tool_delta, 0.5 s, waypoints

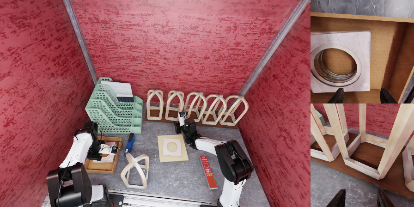R 190 775 557, -26 44 86, 96 0 30, 39. L -304 783 313, 0 100 0, 0 0 -100, 45. Camera 872, 2 72 69, 100 -3 0

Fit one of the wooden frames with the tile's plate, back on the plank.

R519521512473528509499 L500499501500500499501
